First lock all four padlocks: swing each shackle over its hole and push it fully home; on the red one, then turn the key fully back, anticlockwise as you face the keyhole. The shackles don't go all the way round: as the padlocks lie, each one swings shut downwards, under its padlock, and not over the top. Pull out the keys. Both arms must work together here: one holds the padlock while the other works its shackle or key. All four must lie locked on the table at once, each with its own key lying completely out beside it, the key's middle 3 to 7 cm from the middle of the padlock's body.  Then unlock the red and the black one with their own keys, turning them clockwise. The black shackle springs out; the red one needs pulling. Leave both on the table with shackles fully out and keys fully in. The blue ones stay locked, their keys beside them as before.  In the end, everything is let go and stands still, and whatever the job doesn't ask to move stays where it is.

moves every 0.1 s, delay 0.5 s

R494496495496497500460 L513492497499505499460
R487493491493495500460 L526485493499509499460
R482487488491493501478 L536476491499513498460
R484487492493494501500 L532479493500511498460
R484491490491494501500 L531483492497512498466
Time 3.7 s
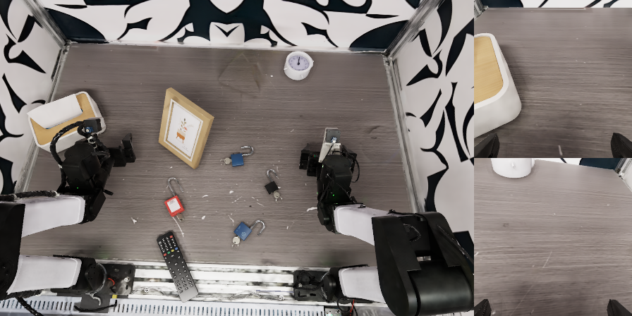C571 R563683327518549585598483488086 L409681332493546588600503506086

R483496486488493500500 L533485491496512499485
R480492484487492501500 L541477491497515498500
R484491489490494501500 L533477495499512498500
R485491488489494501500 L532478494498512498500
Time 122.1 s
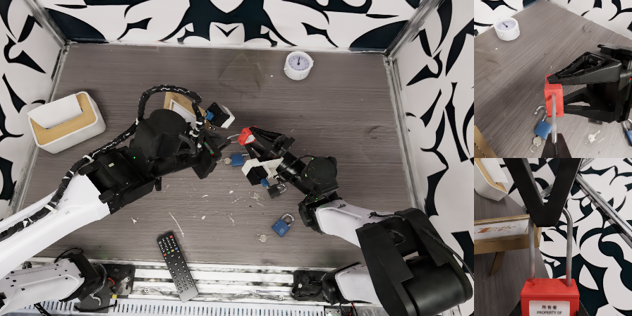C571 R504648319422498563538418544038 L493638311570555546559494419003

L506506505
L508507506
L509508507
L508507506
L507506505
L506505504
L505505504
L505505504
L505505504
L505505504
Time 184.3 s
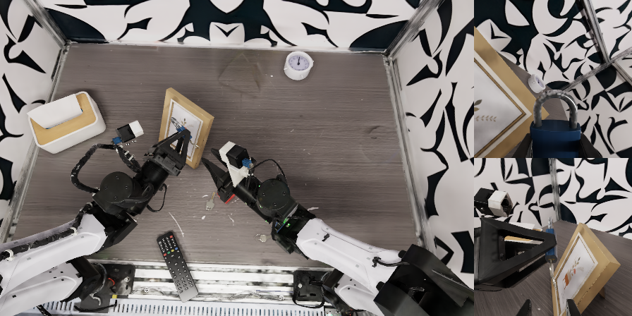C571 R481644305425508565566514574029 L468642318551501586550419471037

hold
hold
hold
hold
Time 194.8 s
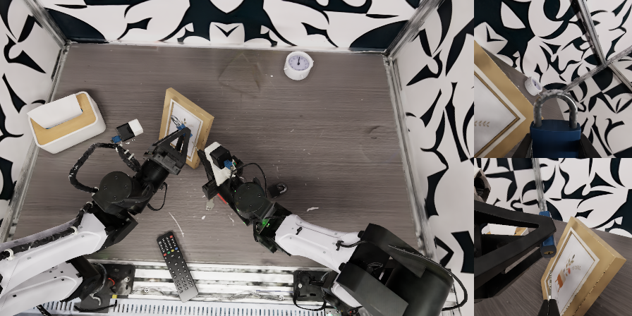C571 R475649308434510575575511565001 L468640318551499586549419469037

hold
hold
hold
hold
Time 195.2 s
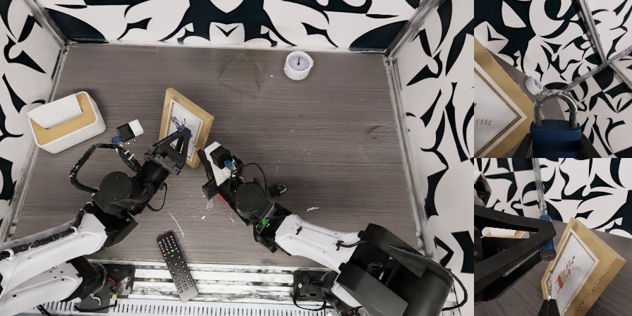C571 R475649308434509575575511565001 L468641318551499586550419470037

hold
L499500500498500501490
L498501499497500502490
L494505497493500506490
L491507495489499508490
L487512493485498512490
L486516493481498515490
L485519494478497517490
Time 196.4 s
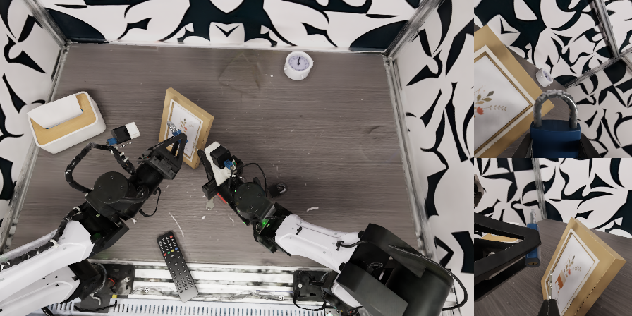C571 R475649308434509575575511565001 L465643315551514585557421479037

L477525487476496520490
R503507494500500498499 L475522487476495520490
R506512489501499496499 L474523487476495520490
R503517485502497491499 L474526487475495521490
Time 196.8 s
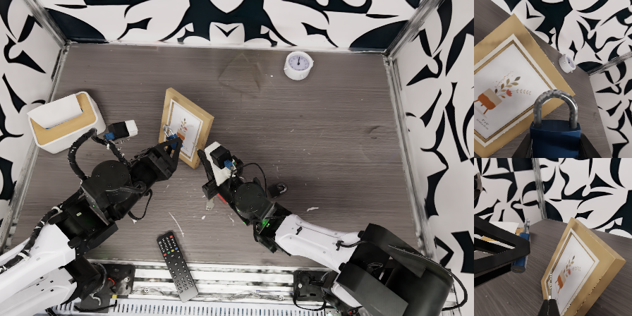C571 R475649308434509575575511565001 L461647313545539581570429495037

R499521481504495486499 L473527485475495521490
R491520481505493482499 L472525484475495521490
R488523481506491478499 L471523483476495520490
R486526482506490475499 L470521483476495521490
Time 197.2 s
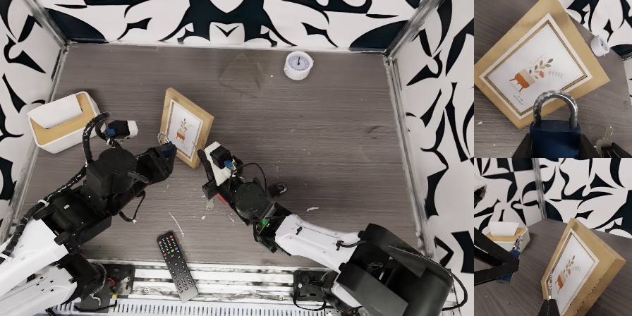C571 R476649308434509575575510565001 L457651310535561571581442509037

R483524483507490475499 L470521482475495521490
R481524482508488474499 L470520481475495521490
R481527481507488474499 L469520480475495521490
R483531481507487473499 L468520478474495522490
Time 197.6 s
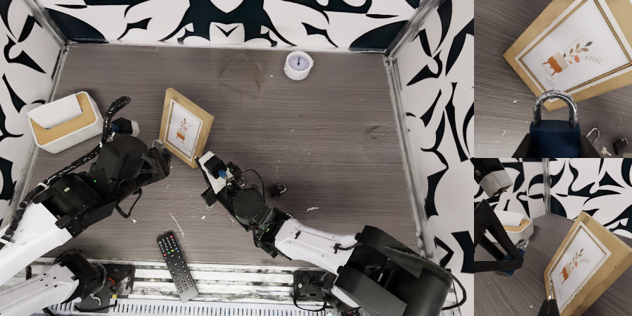C571 R473654303431514571572498570001 L452656307521579557589460522037

R483533481507487472499 L467519477474495522490
R484532481507486473499 L472513480480496518490
R484531481507485473499 L476507482486497513490
R485531480507485474499 L481502486491497510490
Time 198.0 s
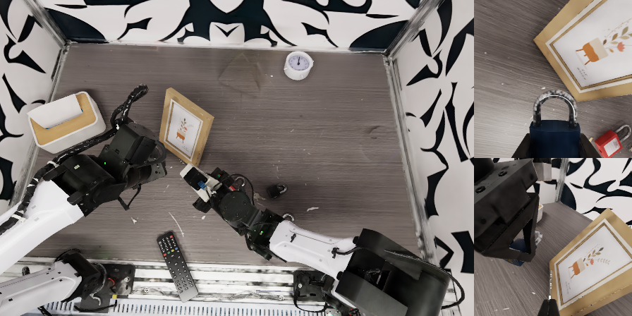C571 R467656299428523566562478575001 L447661304507591540593480530037

R485532480508484474499 L484500489493497508490
R487535480507485475499 L485500491494498508490
R489537482506486477499 L485501492494498507490
R493542485504489481499 L487502492494498507490
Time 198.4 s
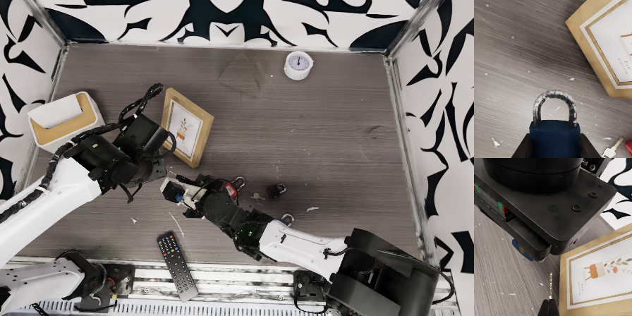C571 R460662295427535558543458580001 L443666301494597524594498534037

R497545488503491485499 L489502492495499506490
R500536490501494490499 L494502493496499504490
R501530492500496494499 L496501495
R500523493500497498499 L499500498
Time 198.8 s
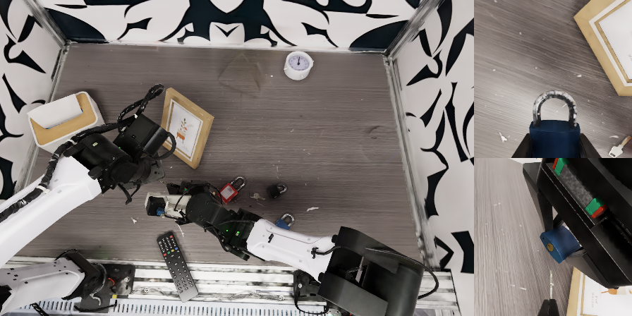C571 R454669291427545552523445580001 L441665301490597522594501535037

R501524494
R503523493499498498499
R504521493499498498499
R504518493
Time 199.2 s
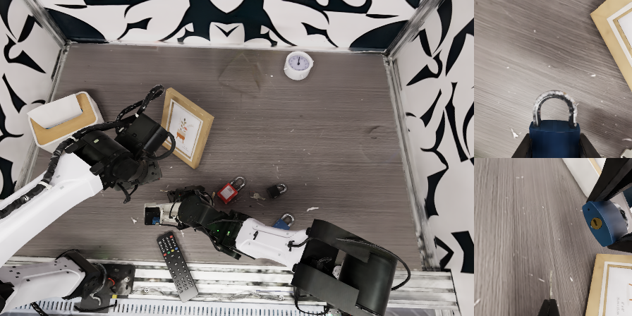C571 R454678289430552549514442581001 L439666299486597519593507536037

R504519493
R505518493499498497499
R505518493499498497499
R505517493499498497499
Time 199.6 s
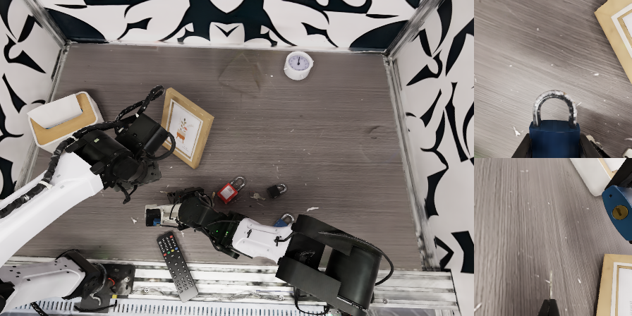C571 R453682290429551549514442580001 L439666299486597518593507536037

R506519492499498497499
R506521492498498497499
R506519492498498497499
R506515493498498497499
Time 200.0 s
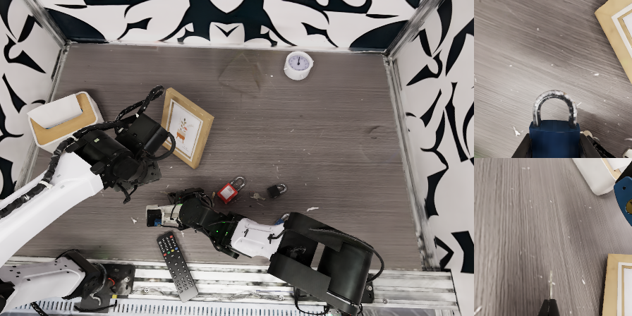C571 R452684290429550549514442580001 L439666299486597518593507536037

R506512493499499497499
R506511493499499497499
R507512493498499497499
R507513493498499497499
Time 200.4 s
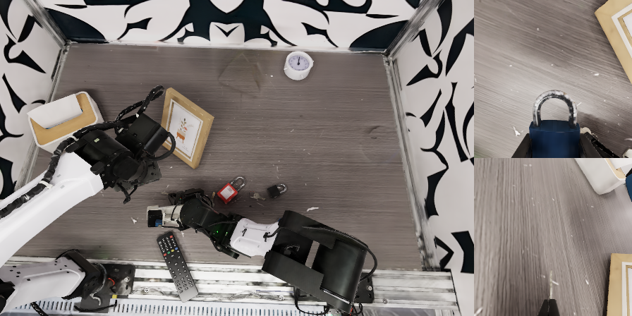C571 R452687290429550549514442580001 L439666299486597518593507536037

R506511494498499497499
R503507496
R501503497
R500502498
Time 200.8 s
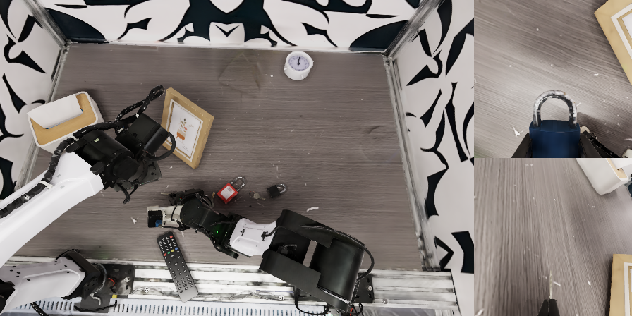C571 R453687289429550549513442580001 L439666299486597518593507536037

R501502499
R501502499
R501502500
R501502500
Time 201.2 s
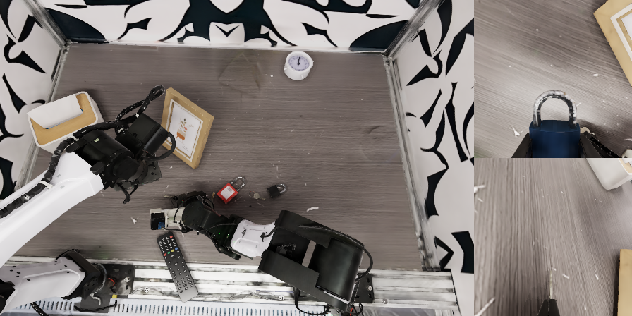C571 R454689288429552548512442581001 L439666299486597518593507536037

hold
hold
R501501500500500500514
R501501500500500500513
R501501500500500500509
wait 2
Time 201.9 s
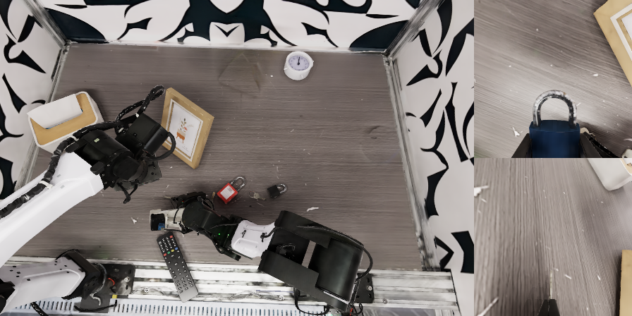C571 R454689288429552547511442581003 L439666299486597518593507536037

hold
R499495498500500500514
R499491495500500500514
R499484493500500500508
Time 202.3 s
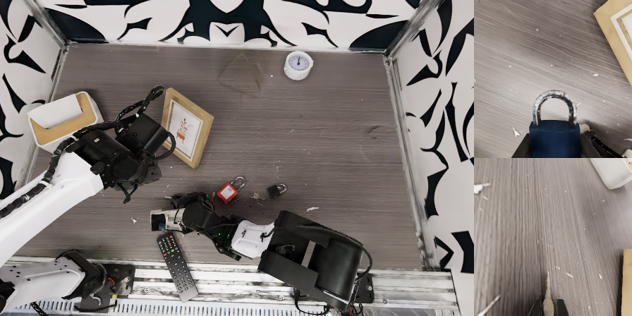C571 R454690288429553547511443581013 L439666299486597518593507536037

R499478492
R500467495
R499458497
R503454501501502500500
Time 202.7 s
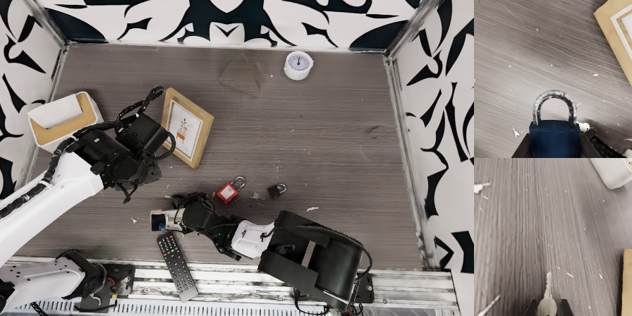C571 R454690287429553547511443581026 L439666299486597518593507536037

R505453503501501498500
R514460505502500492500
R523468507502498487500
R533479507502495481500 L508512500500503500490
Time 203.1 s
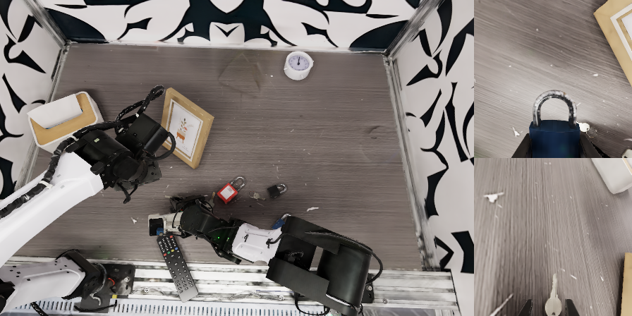C571 R454685284429554545508443582027 L439666299486597518593507536037

R540487509502494477500 L516524500500506500490
R543491507501492475500 L519535499500507500490
R544491504500490474500 L520541497499507500490
R545491503498489475500 L515539499500505500490
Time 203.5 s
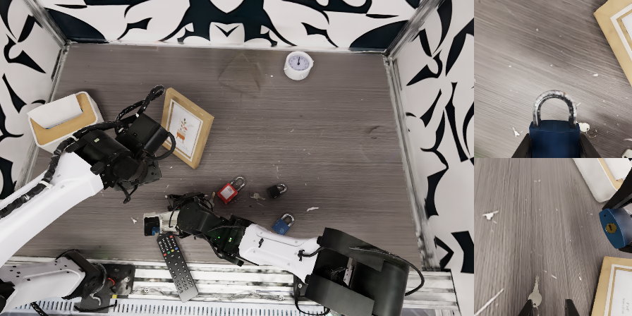C571 R456674284430556545506442582027 L439666299486597518593507536037

R547490502497489475500 L513535501501504499490
R548490500495489476500 L508532501501503499490
R548490498493489477500 L505530499
R549490497491489478500 L503525499
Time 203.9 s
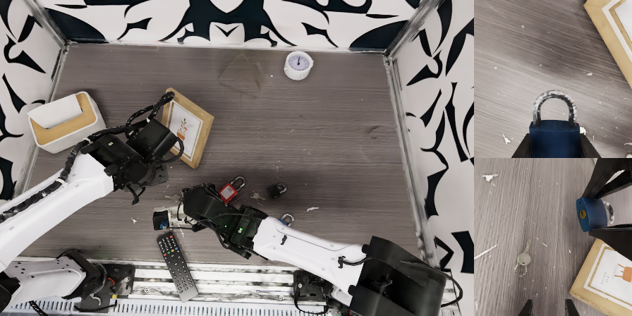C571 R468671288442570542490443582027 L443674299486597518595508531037

R550490496490489479500 L503522498
R550489495489489481500 L502517497
R550490494487489482500 L501516496
R550490492485490483500 L500512495
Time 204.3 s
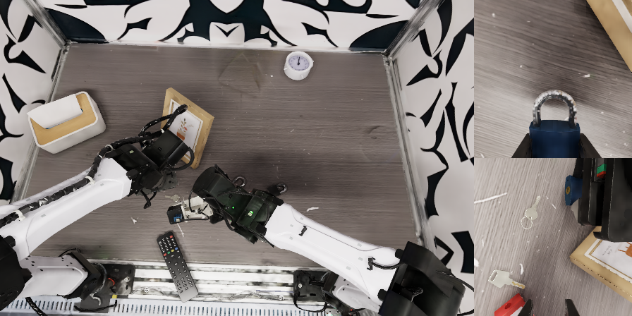C571 R481669291457584533471452583027 L446684300487597519595507529037

R550491491484490484500 L500509494
R547495489482491486500 L499507494
R543498487482492487500 L499506493
R537498485483493489500 L498506492
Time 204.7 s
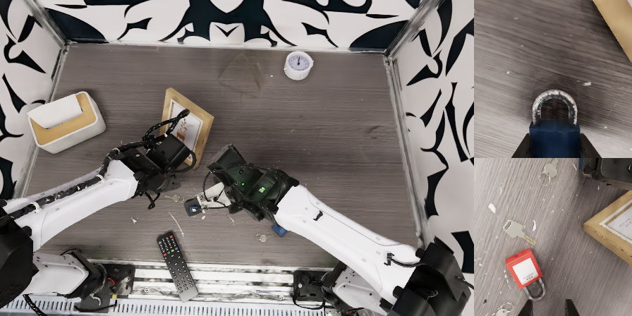C571 R492667293468592524461464585027 L446688300488597520595506529037

R526497484487493492500 L498506492
R522496484488494494500 L498505493
R521496485489495495500 L500503496
R520495488489497496500 L500502498
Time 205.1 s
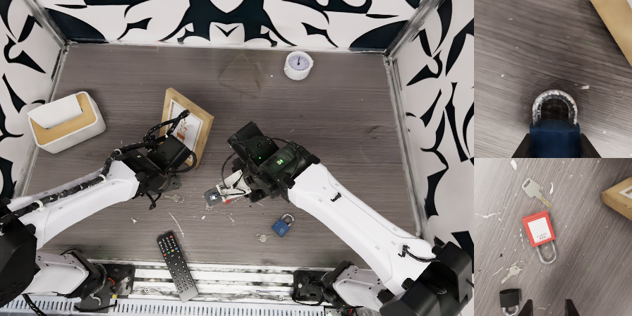C571 R505664296477597513455478587027 L447689301488597521595505529037

R519495488490497496500
R517495487490497496500
R517495487490497496500
R517495487490497497500
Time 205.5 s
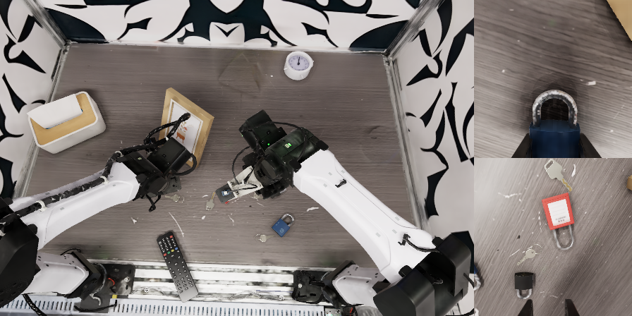C571 R511664295481598504451487586027 L446690299487597520596507528037

R515496487490497497500
R512496486491497497500
R509496486492497497500
R508496486493498498500
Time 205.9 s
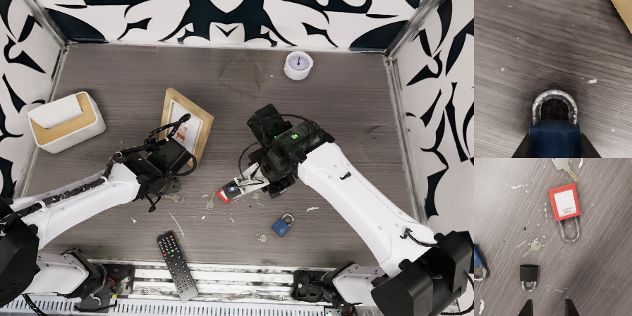C571 R514663296483598500451491587027 L446690299488597520596507528037

R508495486494498498500
R508495487494498498500
R507496488494499498500
R506497490495499498500
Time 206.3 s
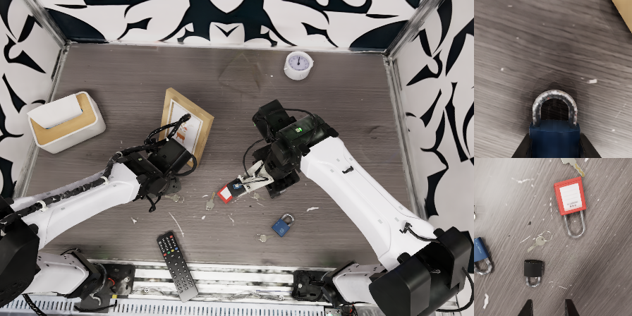C571 R515663296483599497450494587027 L446690299487597520596507528037

R505499492496500498500
R504500494
R502500497
hold
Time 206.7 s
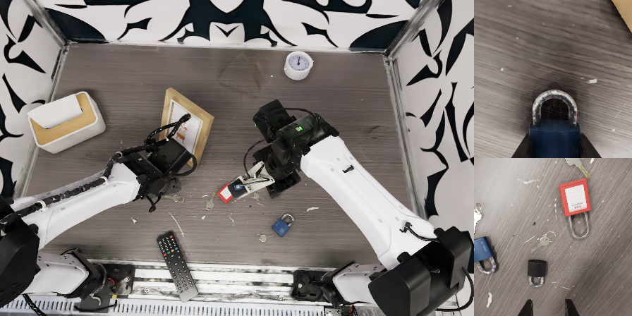C571 R516662294484599494449496586027 L446690299487597520596507528037

hold
hold
L500500500500500500517
L500500500500500500517
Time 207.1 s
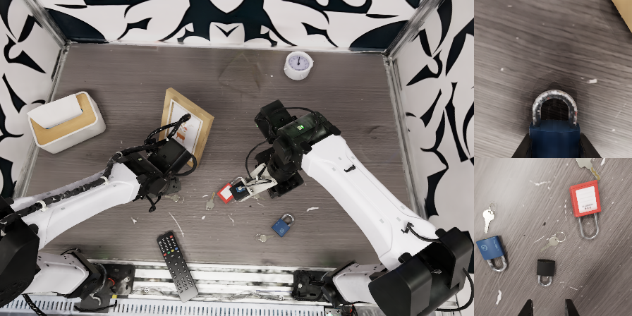C571 R517662292485599491449500586027 L446690299487597520596507528037

L500500500500500500516
hold
hold
hold
L500488501
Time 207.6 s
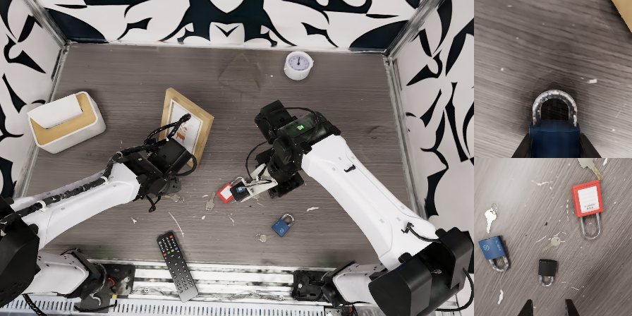C571 R517662292485598491449500586027 L446690299488597520596507528052

L501477502
L502462503
L503450505
L501459502
L498473498
L495488495
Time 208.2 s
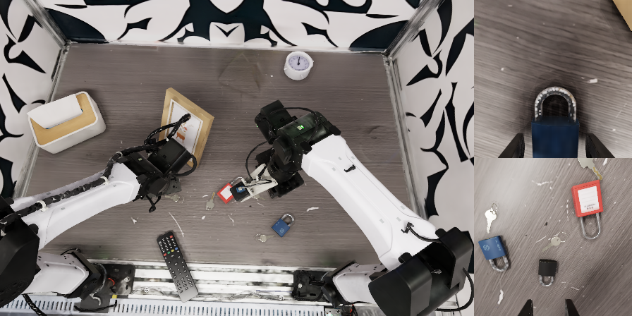C571 R517662292485599491449500586027 L446688299487597518596508528053

L497492496
L499492499
L500492501
L501492502
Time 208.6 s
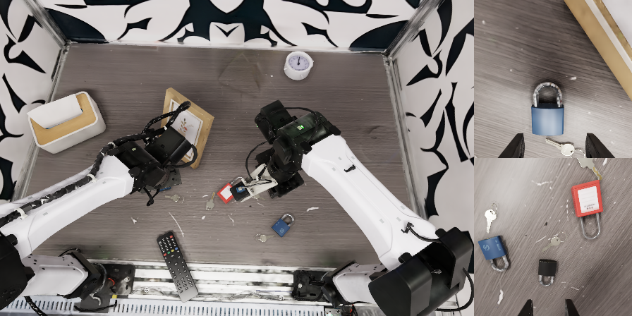C571 R517662292485599491449500586027 L447679301488597520596507528053

L501492502
L501494502
L500497501
hold
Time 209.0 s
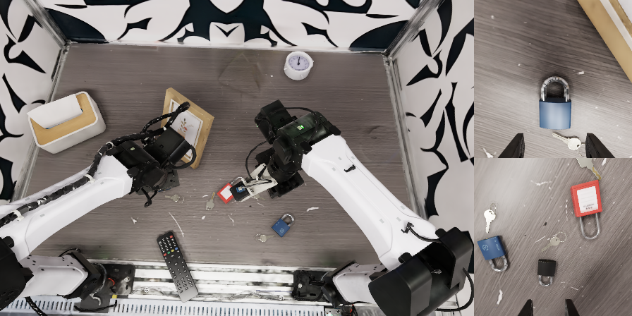C571 R517662292485599491449500586027 L446679299486597518596508528053

hold
hold
R500500500500500500533 L508503495505505501488
R500500500500500500533 L516505489510511502488
